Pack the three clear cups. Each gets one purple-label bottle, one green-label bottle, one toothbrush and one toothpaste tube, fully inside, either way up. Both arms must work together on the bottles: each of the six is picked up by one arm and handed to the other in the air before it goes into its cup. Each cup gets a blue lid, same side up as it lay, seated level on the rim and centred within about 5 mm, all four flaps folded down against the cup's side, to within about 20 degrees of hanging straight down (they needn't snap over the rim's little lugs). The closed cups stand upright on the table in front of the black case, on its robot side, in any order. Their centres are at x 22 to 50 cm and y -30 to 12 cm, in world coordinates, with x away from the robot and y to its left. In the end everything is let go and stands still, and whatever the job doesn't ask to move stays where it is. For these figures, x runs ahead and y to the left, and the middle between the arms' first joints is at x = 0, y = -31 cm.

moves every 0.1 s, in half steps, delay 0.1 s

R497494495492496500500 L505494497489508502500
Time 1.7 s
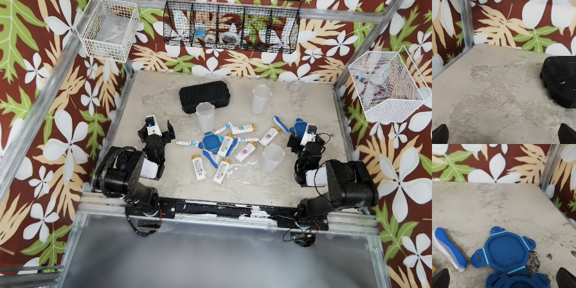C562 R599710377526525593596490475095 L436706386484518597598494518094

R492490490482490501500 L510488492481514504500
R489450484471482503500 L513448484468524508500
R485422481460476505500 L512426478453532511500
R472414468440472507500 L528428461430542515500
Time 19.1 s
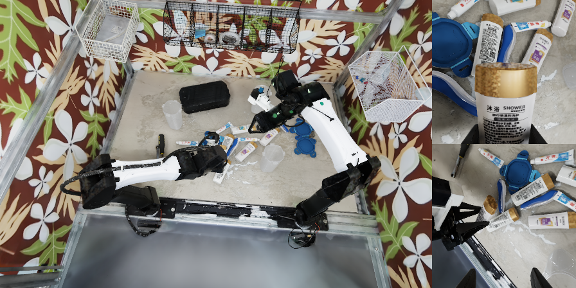C562 R534670356446584504571543555049 L510706344549567556587470460040

L647352529611556454500
L613374524589540462500
L581392516568528466500
L548410507544516472500
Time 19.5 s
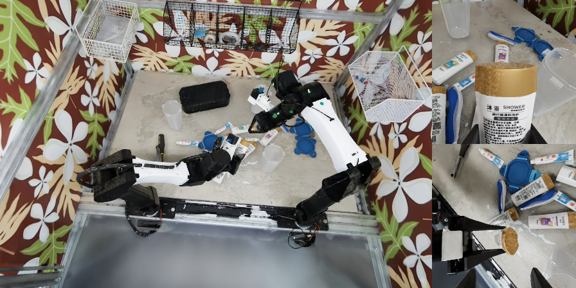C562 R534670356446584504571543555049 L526698347568540561572481433040

L528428501529512477500
L516444499520508481500
L513456498514506482500
L511462498511506484500
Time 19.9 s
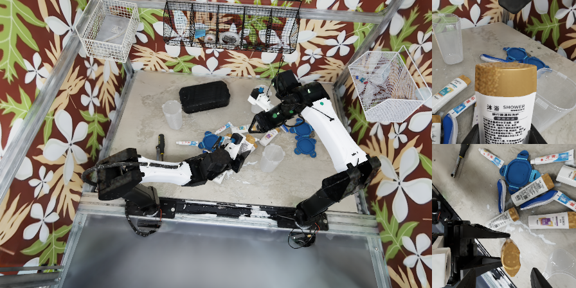C562 R534670356446584504571543555049 L530692348573529563568486428040

L509466498509506485500
L509470498507504487500
L506474499506504489500
L504482499503502493500
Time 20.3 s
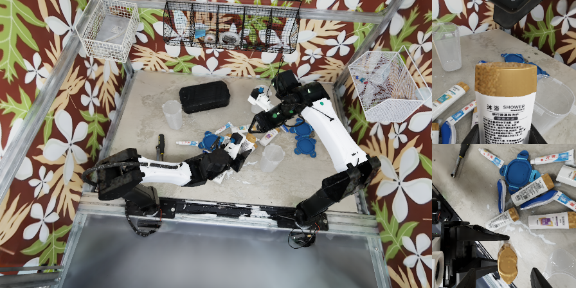C562 R534670356446584504571543555049 L531689348574524562566486426040

L502490498
L500494500
hold
hold
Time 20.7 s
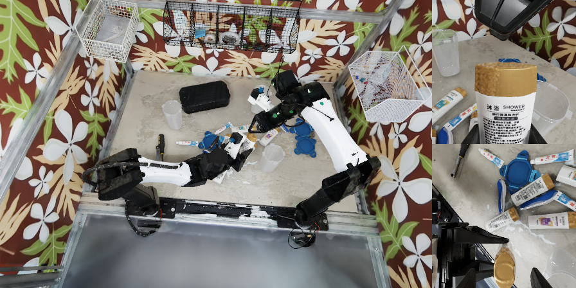C562 R534670356446584504571543555049 L531688348575522562565485426040

hold
R498510502504502501500
R493518503506504503500
R489538492506504503500
R488546477506502503500
R489534473508500502500
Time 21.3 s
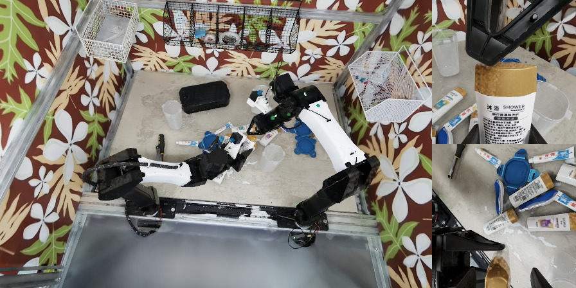C562 R533676355446584504572544553049 L531688348575522562565485426040

R490520480508500502500
R494506491508500502495
R499502494506500501495
R501498494504500499491
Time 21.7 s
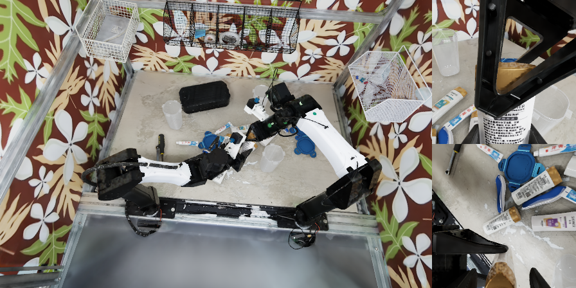C562 R531680353445584504572544554045 L531688348575522562565486426040

R504498491504500499491
R504498491504500499491
R504498491504500499491
R504498491502500500491
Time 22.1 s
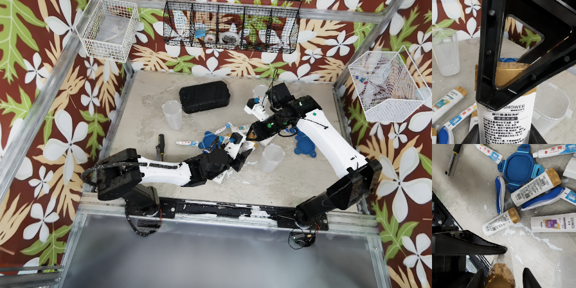C562 R531680353446584505572543555032 L531688348575522562565486426040

R501498494502500500491
R500502498500500500491
R500502500500500500491
R500502500498500500491
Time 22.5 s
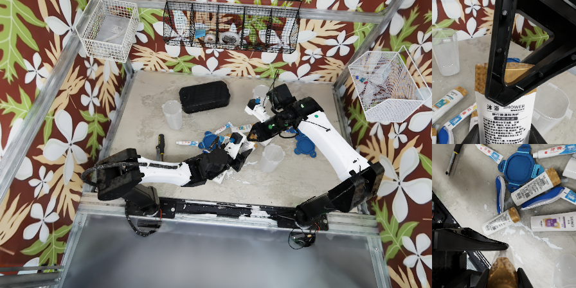C562 R531680352445584506572543555025 L531688348575522562565486426040

R500502500498500500495
R500502500498500500495 L502498500500500498522
R500502500498500500495 L502498500500500498522
R500502500498500500506 L500500500500500500513
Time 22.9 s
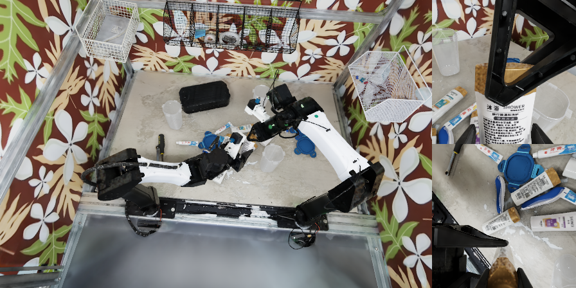C562 R531680352446584506572543555024 L531688348575522562565485426061

L500502502
L489504494498498502500
L480506488497498504500
R502502500498502498500 L459510472493498507500
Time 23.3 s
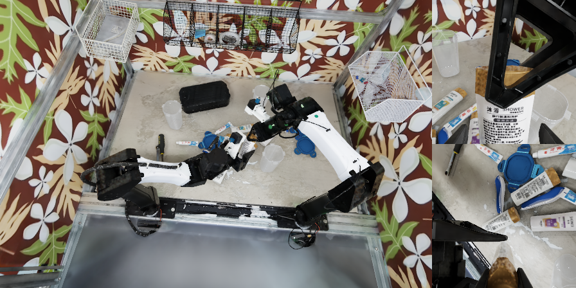C562 R531680352446584506572543555025 L531686348576520562565484426061

R504504501 L441526458487496514500
R520494500502518492500 L431554456470494527500
R537484497505532485500 L432576460456490536500
R578458487515560474500 L432612471436484557500
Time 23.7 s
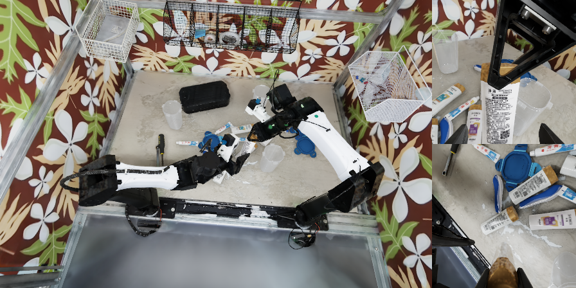C562 R533680352449586508576540550025 L523684341576526560565478427061

R610432477527580467500 L436630473423480571500
R638428474537592454500 L428642472414476585500
R651440478541596447500 L415660465408474598500
R628470492534578450500 L399668466410474607500
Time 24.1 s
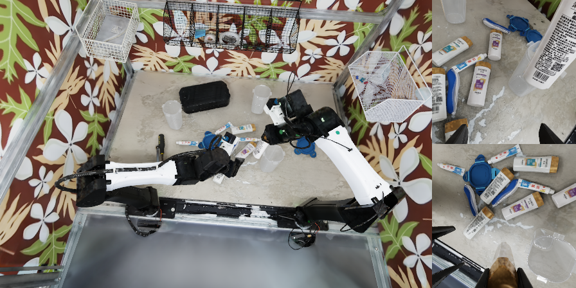C562 R548670346472589536595519525025 L520695339558565549577475441061

R605486506527560454500 L388656460414474608500
R567492511520538471500 L403620465434480587500
R541496510514522482500 L422584471453486566500
R523494508510512492500 L439550476471492543500
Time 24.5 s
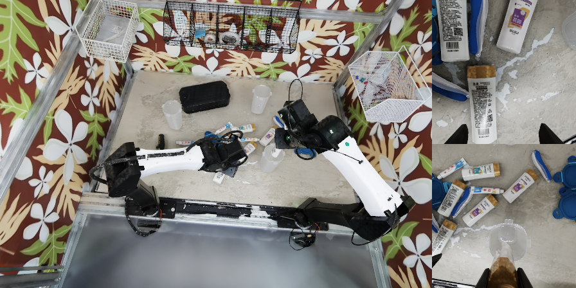C562 R558669346496588547600502505025 L511712337521594526589492456061

R517492507509508496500 L452530483482494529500
R513490507509506496500 L462522486488496520500
R513492505507504497500 L467520492491496517500
R511492506507504497500 L471518494493496517500
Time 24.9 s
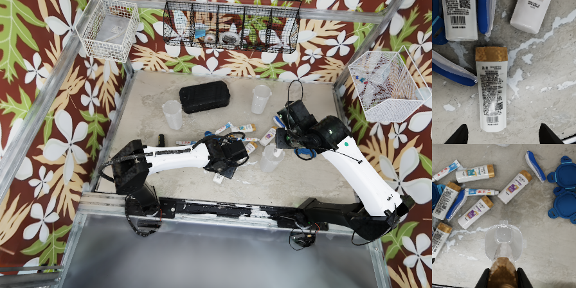C562 R559669346498588548600501503025 L509714335516596522590495457061

R509492504507504497500 L471518494493498517500
R507494503507502497500 L476516495493498513500
R504496503 L482512497496498509500
L490506498
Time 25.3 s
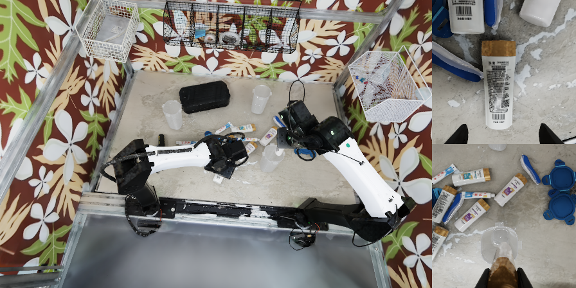C562 R560668346500587550600499502025 L506716335511597520591498458061

R497498504 L496504497
R495498503 L498502500
R495500503
R496500501
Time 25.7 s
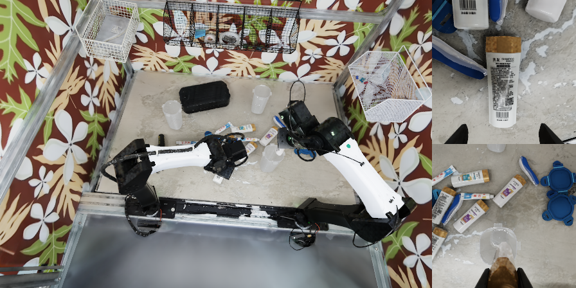C562 R560668347500586551600499502025 L506716335510598519591499458061

hold
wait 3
R499506504 L506510503502502498500
R497510506500498502500 L511520506503504496500
R498526508 L509548508
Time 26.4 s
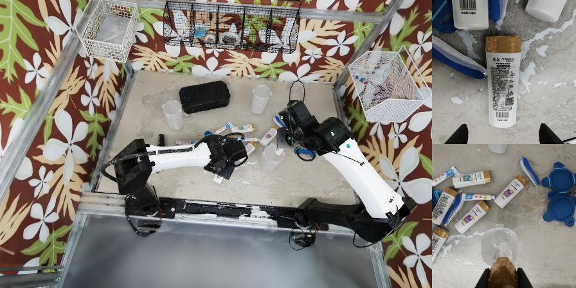C562 R560669347500586551600499502025 L506716335510598519591499458061

R500538508501496504500 L503572507
R499552506503496505500 L497582506
R499556506505498505500 L498574508
R493558507506498503500 L505550507
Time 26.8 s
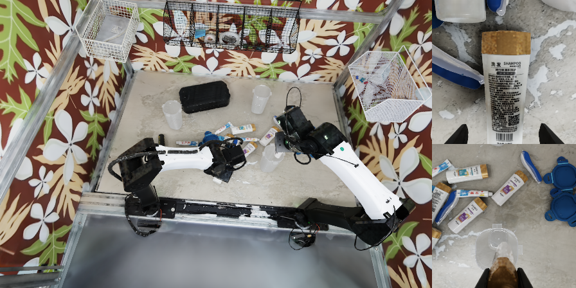C562 R561676347501587550600498503025 L505727335508598518591500458061

R492558511506500503500 L507534507503502496500
R491560513506500501500 L505518505500502498495
R491560513508500500500 L501512504500502500495
R492558511508500500500 L498508502500502500491
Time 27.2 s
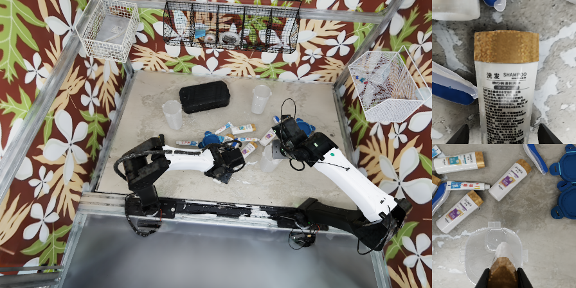C562 R561689346502587549600496503025 L506731335509598519591499458058

R492554511508500500500 L496506501500504500491
R494544511508502502500 L494506499500504502491
R496538511506502501500 L492508498500504502491
R496524509506502501500 L491498496499502504491
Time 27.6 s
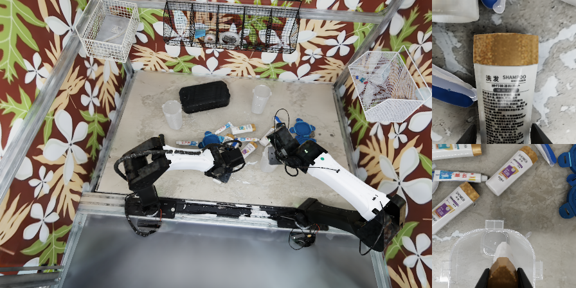C562 R561701346503587549600494504025 L506732335510598519591499458043

R497514507 L489488496497502504491
R499506506 L492462498500502502491
R502502502 L496438499500502500495
L519408506509510483495
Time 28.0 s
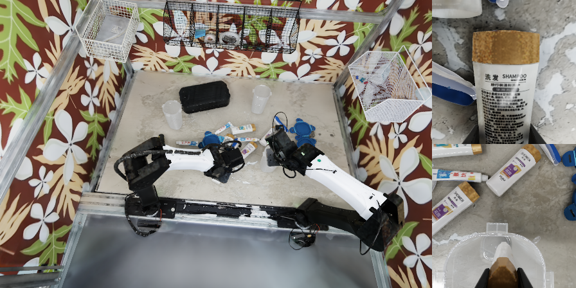C562 R560703347503586551600494504025 L504731335508598518590501457039

L546384515519516463495
L562374516534530439506
R502498500 L575368514548542422500
R502498500500502500514 L583372512562554410500
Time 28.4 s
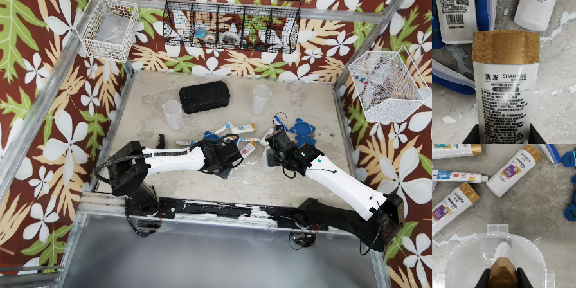C562 R560703347503586551600494504025 L509715337530591528584488448038

R502500500498502500505 L595368512576562405500
R502500498 L605364514581560406500
R503500496 L607352517585556408500
R505494495496500497500 L593360514572542422500
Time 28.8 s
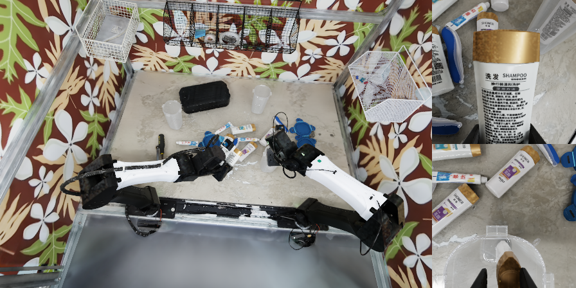C562 R560703347503586551600494503030 L516707337567564538561482423038

R505486493 L573370512560532434500
R504462491494498499500 L551394510540518453500
R500440490494496499500 L531424506525510468500
R485418493490490510500 L522446502515506476500
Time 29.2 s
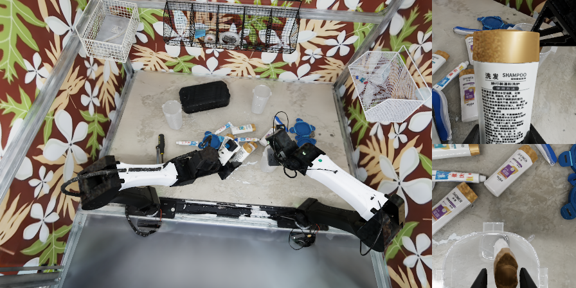C562 R560698347504586551600494503030 L523697339582541540549487414038

R471414490484484519500 L516458501510506482500
R438410492472468541511 L515462499507506483500
R411410495460454559511 L513462498507504485500
R379418493453442572513 L513462498507504485500
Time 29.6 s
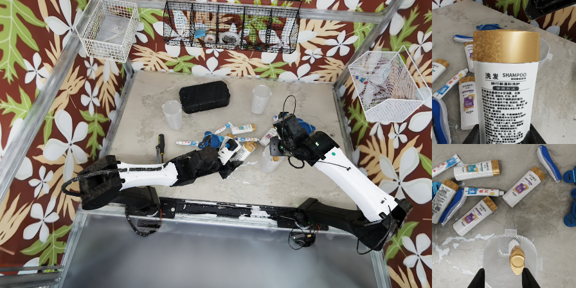C562 R554681350485587547599512510040 L524697339583540540548488413038

R357426482453430583508 L513464498507504485500
R371454473460436568505 L513466498507504485500
R398472470470448551500 L508470500504502489500
R436482473481464533500 L504480499503502493500
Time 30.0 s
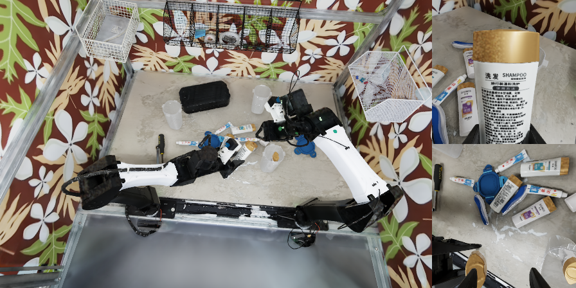C562 R538673351450583524585544528047 L525693339585535540546487412038

R461484480490478522500 L502488498
R476484485493486515500 L500492500
R483488491496488511500 L500494500
R485488493496490509500 L498496500
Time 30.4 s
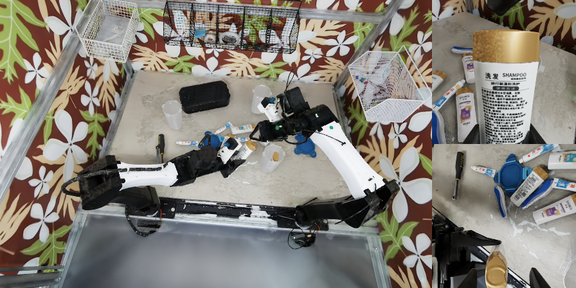C562 R535672349444581518581550531047 L526692339586533539545487412038

R487490493497490507500
R491492496497494507500
R494498497497496504500
hold
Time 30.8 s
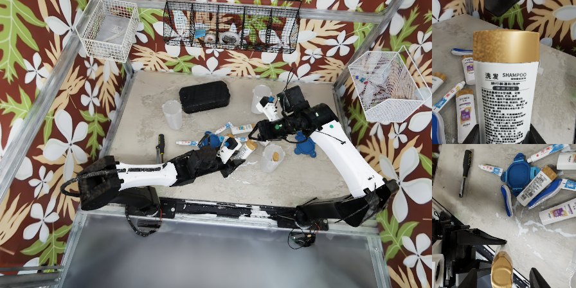C562 R533671349440579515578553533047 L525692339586532539545487412038

hold
hold
L500504500
hold
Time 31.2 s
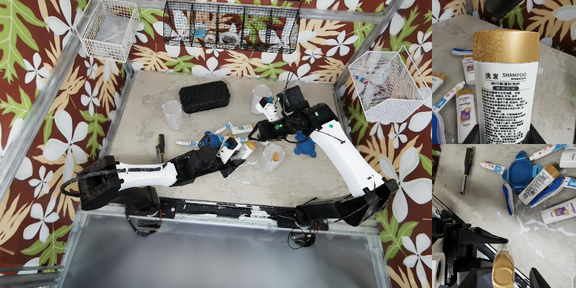C562 R533671348440579514578553533047 L525692339586532539545487412038

hold
R496506501502502500500
R489512502504504499500
R481530494506504499500
R476546485504506499500
R479544482504504499500
R485526491506504499500
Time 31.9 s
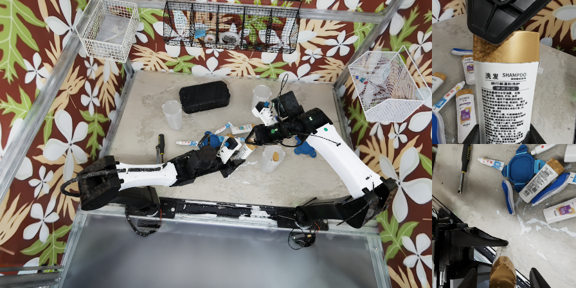C562 R530678345441580512578553533047 L525692339586533539545487412038

R492510500508506502495
R498506502506504499495
R502504500504504499491
R502502500504504499491
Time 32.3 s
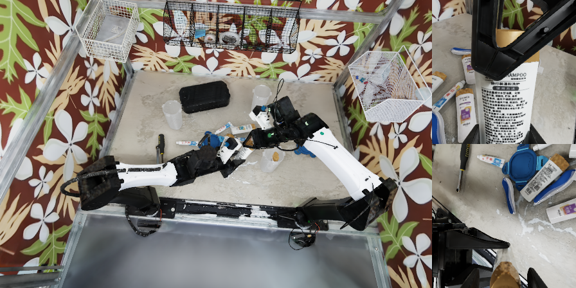C562 R529679345441579514578553533041 L525692339586533539545487412038

R502502500504504499491
R502502500504504499491
R502502500504504499491
R502502498504502499491
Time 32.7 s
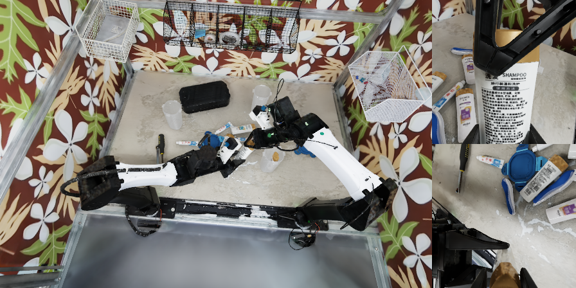C562 R529679345441579515579552533027 L525692339586533539545487412038

R500500498504502501491
R498498498502500500491
R498498498500500500495
R498500500500498500495
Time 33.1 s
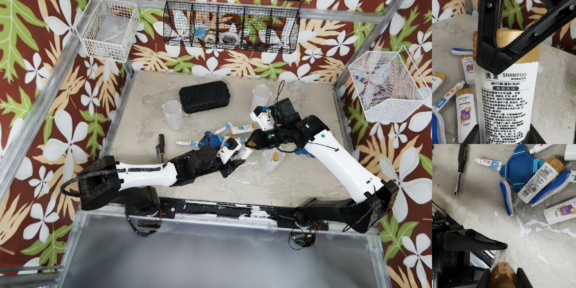C562 R529679345441579517579552533024 L525692339586533539545488411038

R498498500500498500495
R498498500500498500506 L500500502498498500522
L502502502498498500522
L500502502498500500513
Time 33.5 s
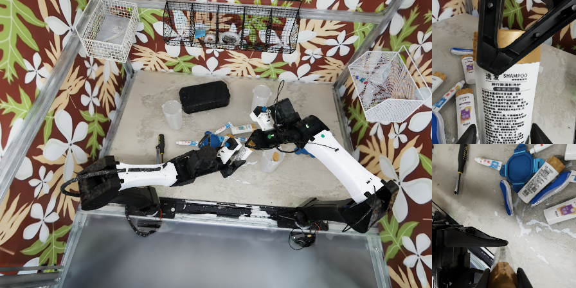C562 R529679345441579516579551533025 L525692339586533539545487412060

L498502502500500502500
L489500496500500502500
L477500492497498504500
R504500503500502500500 L452496485491494504500
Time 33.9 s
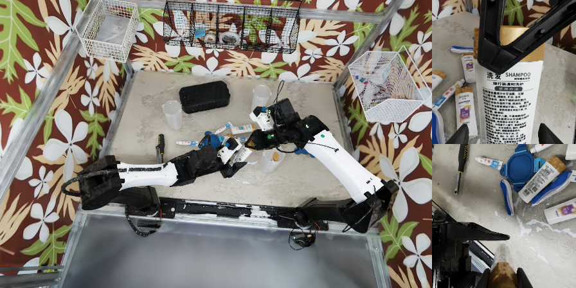C562 R529679345441579516579551533025 L525692339586534539545487412060

R506502503498504498500 L432498481485488505500
R522500502501512486500 L423518489468474510500
R538498503503518474500 L423542497450460517500
R574476506514536458500 L432574513428442525495
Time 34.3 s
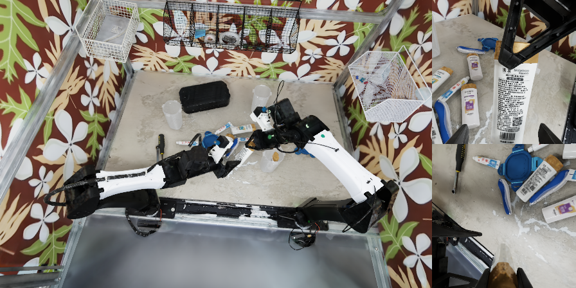C562 R531679345446582518582548532025 L516688337583536543553477418060

R605456506523550445500 L439580523415428528495
R631442507533560437500 L443576530413414528491
R649436509540564432500 L439582531412406532493
R629458509532554441500 L430588527416400535491
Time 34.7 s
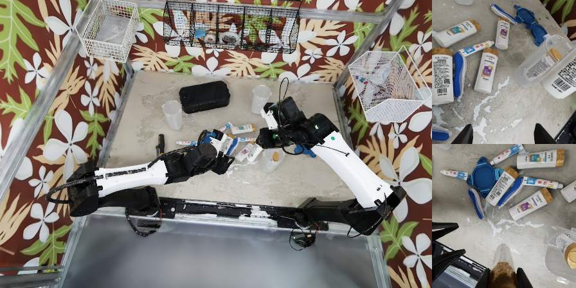C562 R543670346472588539596522519025 L512697342561564548579458456049

R604480510524542448500 L424586522419396539495
R566496509513528466500 L416582522424392544495
R539498508508516479500 L415578518427390549500
R523496507506512489500 L412570513437396551500
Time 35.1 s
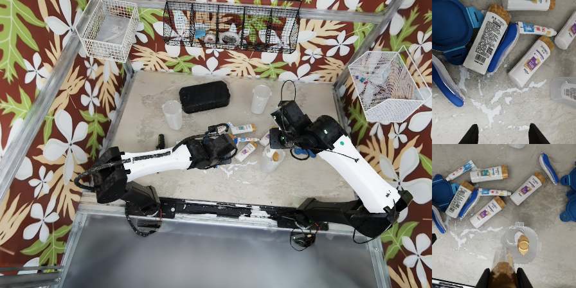C562 R553668346494588548600503507025 L508707348525588539593466516042

R515496507505508493500 L411564505441402552500
R513496507505508495500 L423548495455426544500
R511496506505508495500 L438532492467446534500
R511496506505508495500 L449516480477470526500
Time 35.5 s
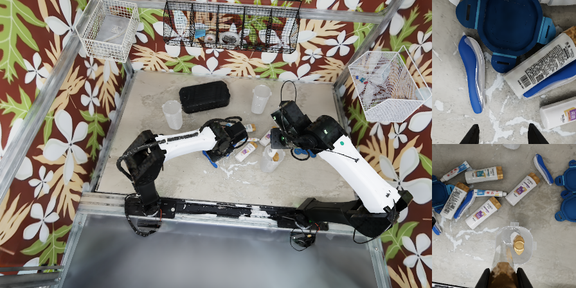C562 R554668346496587549600501506025 L503716353497597523581489557042

R509498506503506496500 L455506479484484519500
R507498503 L461502478487492516500
R504500503 L463504481489494516500
L467502483489496514500
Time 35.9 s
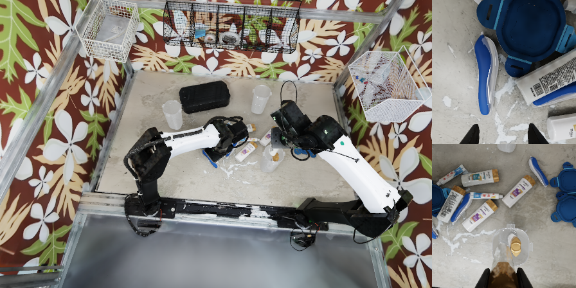C562 R555668347498587550600500504025 L502716353494598521578492562042

L469502484489496514500
L472504486491498513500
L478504488494498511500
L483504491495500507500
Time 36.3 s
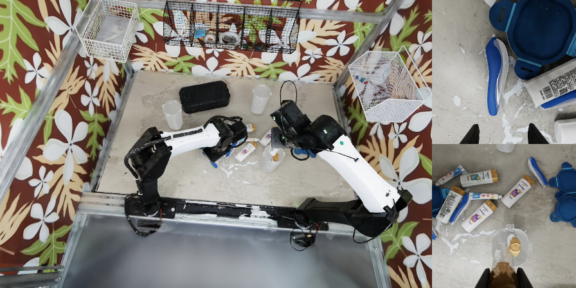C562 R555668347499587550600499504025 L499716351489598517577498563042

L491502494
L496502497
hold
hold
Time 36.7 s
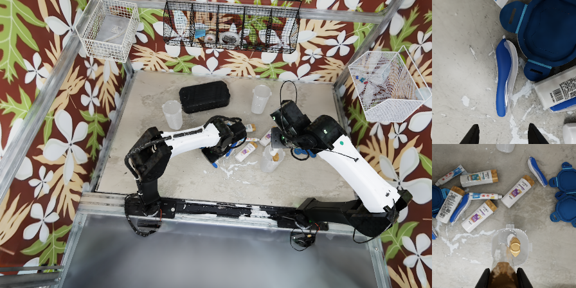C562 R555668347499587550600499504025 L498716350487598516577500564042

hold
R498506502502500500500 L504510503502502498500
R497510504504502503500 L507518505503504496500
R497524506 L509540506503504496500
R499538506502506502500 L507560505503506496500
R499540504504506503500 L503572505502504498500
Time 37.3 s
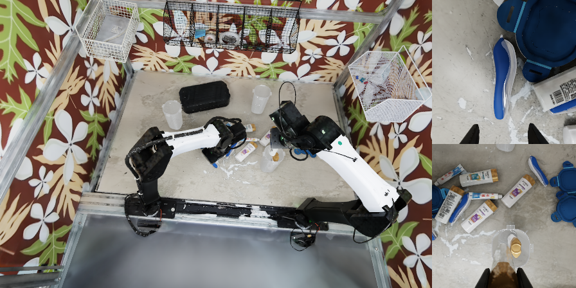C562 R555671347499587549600499503025 L498720351487598516578500563042

R499534504506506503500 L505572505503504496500
R497522504506504503500 L507556507503504494500
R493514505506502503500 L507544507503502494500
R491508504506500503500 L507528507503502496500
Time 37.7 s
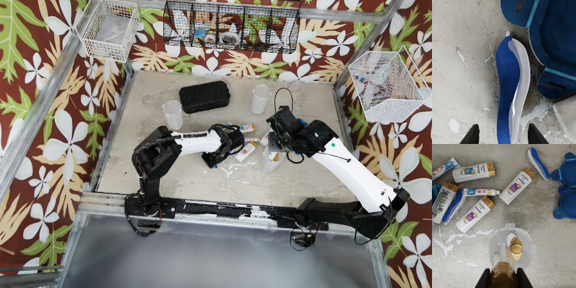C562 R555676347500587549600499501025 L497729350486598515578501562042

R491510502 L505520505
R494512501 L502514500502502498495
R494516501 L498510500502502500495
R496520501 L498508500502502500491
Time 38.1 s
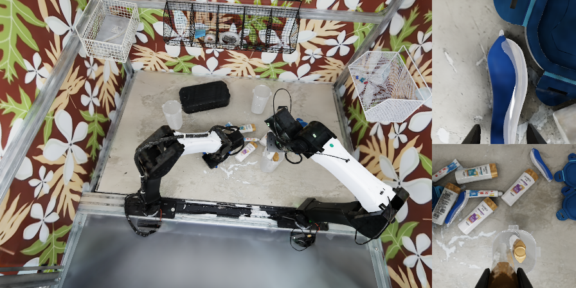C562 R554677347500587549600500501025 L498732351487598516578500562037

R498524502 L498506500502502500491
R498526502 L498506500502502500491
R498526502506500503500 L498506500502502500491
R497530504507500503500 L498504500500502500491
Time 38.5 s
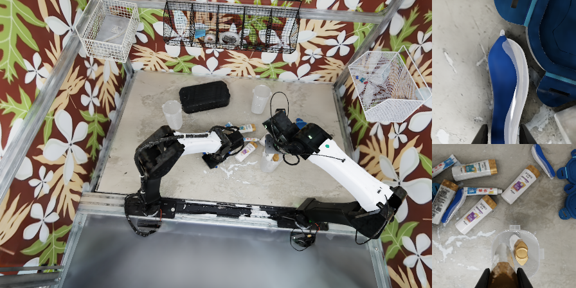C562 R554682347500588548600499501025 L497732351487598516578500562023

R497534504507500505500 L498502500500502500491
R499544504509498508500 L496494497500502502491
R501552506509498508500 L494486497500502502495
R503558505508498510500 L493464497499502504495
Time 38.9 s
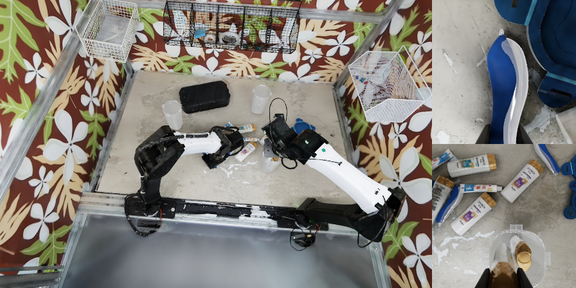C562 R554689347500587549600499502025 L497732351487598516579500562022

R503558507508498512500 L492444498501502504495
R501554506506498511500 L502418509510510500506
R497548506506498511500 L519400520522516494500
R493532505504496509500 L535390531544536494500
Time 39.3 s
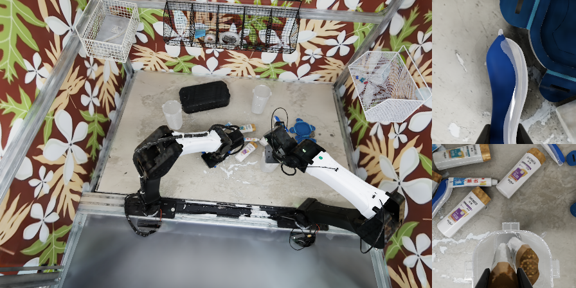C562 R556698346499587550600501500025 L497728351486598516580501560022

R493524503503496507500 L548392534562554496500
R493512503503496505514 L559396534577570503500
R496508499503498505506 L561398540588578507500
R499508496 L563400545594580518500
